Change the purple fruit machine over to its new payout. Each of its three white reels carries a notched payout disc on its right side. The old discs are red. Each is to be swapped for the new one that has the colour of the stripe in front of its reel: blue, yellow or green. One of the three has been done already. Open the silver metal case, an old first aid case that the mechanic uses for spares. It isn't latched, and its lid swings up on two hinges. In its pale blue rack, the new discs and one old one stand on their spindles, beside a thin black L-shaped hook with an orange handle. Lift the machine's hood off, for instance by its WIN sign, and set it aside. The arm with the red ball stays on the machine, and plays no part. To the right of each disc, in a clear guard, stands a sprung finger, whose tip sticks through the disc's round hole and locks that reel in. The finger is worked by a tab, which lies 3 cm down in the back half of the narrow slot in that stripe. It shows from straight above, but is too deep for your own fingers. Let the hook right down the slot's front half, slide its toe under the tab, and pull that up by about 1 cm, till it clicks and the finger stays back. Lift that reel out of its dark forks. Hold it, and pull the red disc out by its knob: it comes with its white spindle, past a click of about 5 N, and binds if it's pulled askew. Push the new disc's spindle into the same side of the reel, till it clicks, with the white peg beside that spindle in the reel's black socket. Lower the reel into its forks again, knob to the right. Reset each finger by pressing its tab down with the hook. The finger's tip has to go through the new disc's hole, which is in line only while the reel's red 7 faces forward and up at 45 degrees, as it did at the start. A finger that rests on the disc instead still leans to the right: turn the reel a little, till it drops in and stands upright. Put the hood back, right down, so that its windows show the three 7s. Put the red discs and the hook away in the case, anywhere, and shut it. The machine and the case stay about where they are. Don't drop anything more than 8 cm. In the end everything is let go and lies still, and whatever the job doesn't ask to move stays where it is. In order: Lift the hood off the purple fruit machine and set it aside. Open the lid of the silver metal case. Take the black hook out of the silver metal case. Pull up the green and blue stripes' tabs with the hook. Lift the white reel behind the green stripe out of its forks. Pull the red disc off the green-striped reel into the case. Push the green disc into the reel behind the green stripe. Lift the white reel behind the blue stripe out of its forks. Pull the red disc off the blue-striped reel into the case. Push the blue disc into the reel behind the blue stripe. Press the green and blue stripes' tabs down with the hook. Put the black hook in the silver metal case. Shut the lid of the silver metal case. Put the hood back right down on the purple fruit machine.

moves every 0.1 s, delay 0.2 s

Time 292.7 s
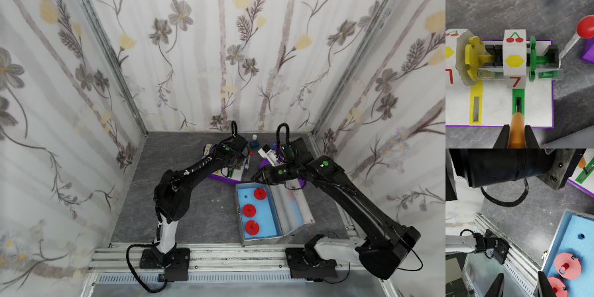C551 R535658333427566516567566534031 L517694377514587548595501470015

L500503500
L500503500
L500502500
L500503500
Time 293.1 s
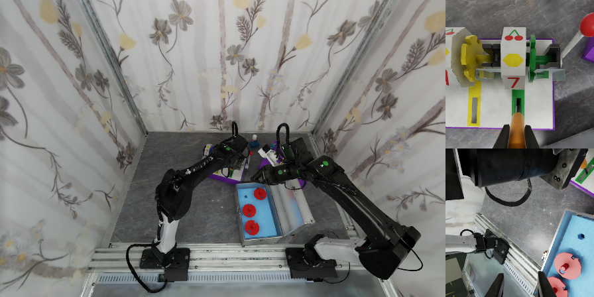C551 R535658333427566516567566534031 L518695378514587548596501470015

L500503500
L500502500
L500503500
L500502500
L499502500
L499502500
L499502499
L500502499
L500502499
L500502499
L500502499
L500502498
L500502498
L500502499
L499502499
L499502499
L499502499
L500502499
L499502499
L499502499
L498492497501500500490
L497482495503500498490
L495472494504500496490
L494462494506500495490
L494453498508500493490
L496446503511499492490
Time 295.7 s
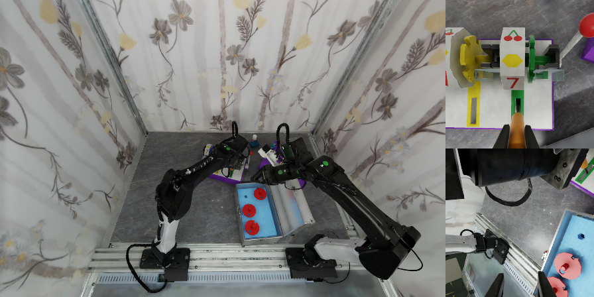C551 R535658333427566516567566534031 L517694377514587547595501470015

L499449508511499492490
L499454511511498492490
L500459515510498493490
L501462516509498493490
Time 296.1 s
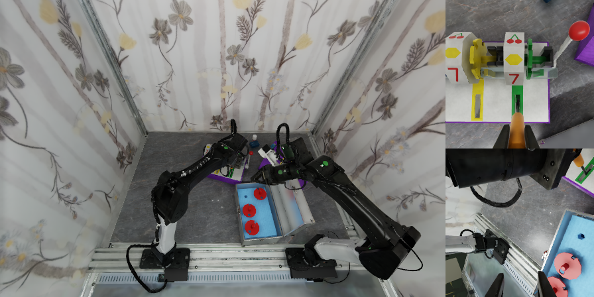C551 R535658333427566516567566534031 L517689377517585549595499470015

L502464514509498494490
L502469513508499495490
L501475512507499496490
L500475511507499496490
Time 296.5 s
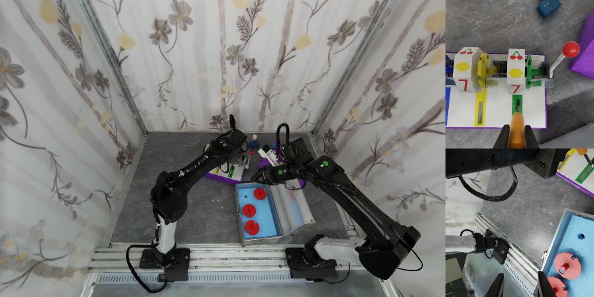C551 R535658333427566516567566534031 L518684379519583552596497471015

L499475510507499496490
L499473508507499496490
L500471507507499495490
L500471507507499495490
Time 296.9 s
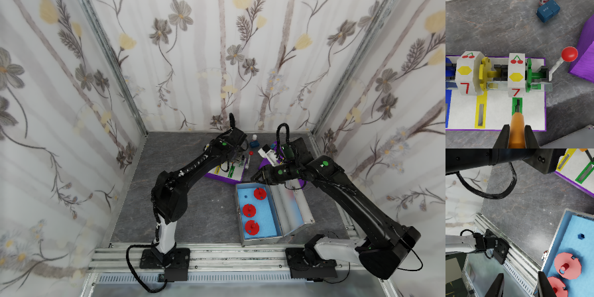C551 R535658333427566516567566534031 L518683380519583553596496471015

L499473507507499496490
L499473506507499496490
L499474506507499496490
L499474506507499496490
L499474506507499496490
L499474506507499496490
L499476505506499496490
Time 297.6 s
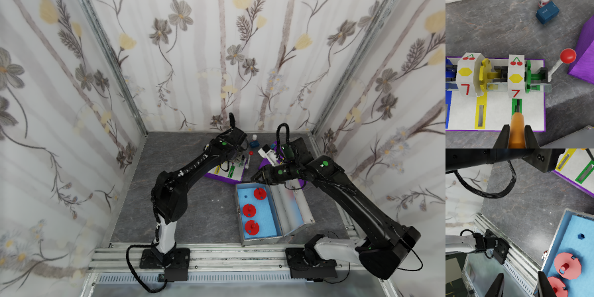C551 R535658333427566516567566534031 L518682381519582554596496471015

L499480504505499497490
L500487503504500498490
L501493503503500499490
L501497504
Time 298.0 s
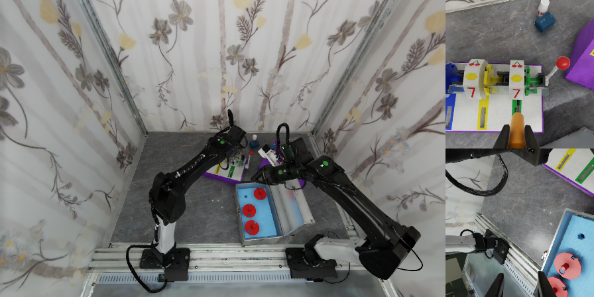C551 R535658333427566516567566534031 L517677381521580556596494472015

L501498504
L501498504
L501498504
L501498504
L501498504
L501498504
L501499504
L501498504
L501499503
L501499503
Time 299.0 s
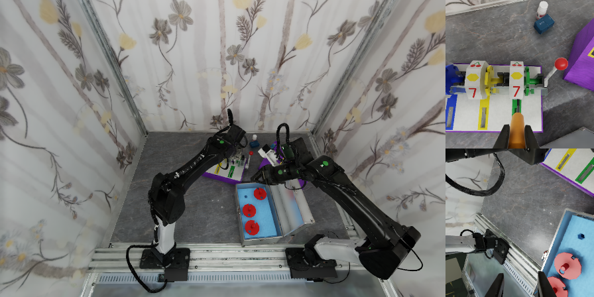C551 R535658333427566516567566534031 L517677381522579557596494471015

L501499503
L501499503
L501499503
L500501500
L500503498500500500490
L497501489
L494498480
R500500501496502501500 L493495471502498497490
R499500502492504501500 L493494463502496495490
R498499503486508501500 L495497455501492492490
